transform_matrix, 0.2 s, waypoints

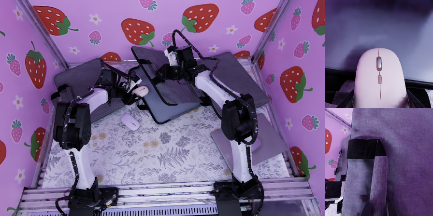R 512 4 186, 44 71 -55, 35 -70 -62, 20. L 479 129 67, 37 -63 -69, -85 -53 2, 59. Camera -89 5 910, 49 -1 -87, -4 -100 -2
right matrix: 0.828 0.346 0.442 0.512 -0.084 -0.702 0.708 0.004 0.555 -0.623 -0.552 0.186; gripper: 0.020
left matrix: 0.371 -0.851 0.372 0.479 -0.577 -0.525 -0.626 0.129 0.728 0.017 -0.686 0.067; gripper: 0.059

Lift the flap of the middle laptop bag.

right matrix: 0.828 0.348 0.440 0.513 -0.079 -0.705 0.705 0.005 0.555 -0.619 -0.556 0.186; gripper: 0.000
left matrix: 0.368 -0.849 0.379 0.498 -0.577 -0.528 -0.622 0.098 0.729 0.010 -0.685 0.047; gripper: 0.053
